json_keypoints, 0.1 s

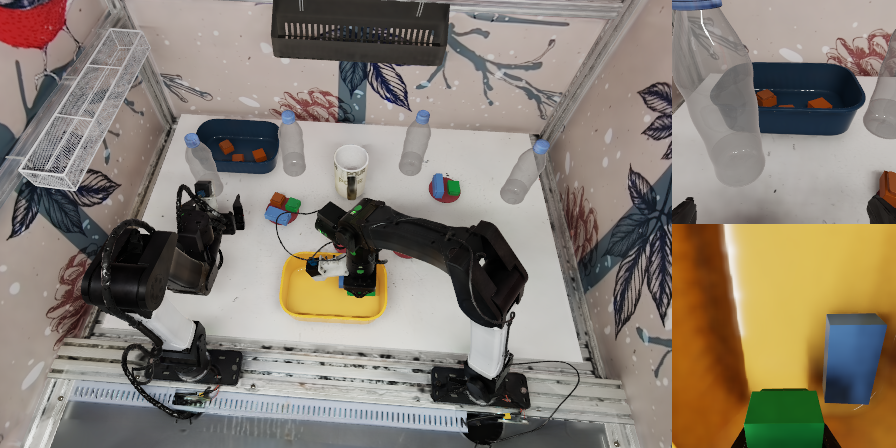R 186 -41 74, -11 -4 -99, 99 0 -11, 31. L 372 315 116, 97 9 -22, 9 -100 -2, 91. Camera -192 -7 946, 53 3 -85, 7 -100 1
{"right": {"points": [199.8, -36.1, 193.3, 161.2, -40.5, 76.9, 211.6, -40.5, 71.2]}, "left": {"points": [255.6, 304.6, 142.2, 377.0, 259.9, 115.1, 367.5, 370.3, 117.3]}}

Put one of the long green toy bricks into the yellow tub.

{"right": {"points": [187.4, -35.6, 177.6, 166.9, -34.8, 58.9, 186.8, -34.5, 57.2]}, "left": {"points": [255.6, 304.6, 142.3, 377.1, 260.0, 115.3, 367.6, 370.4, 117.6]}}
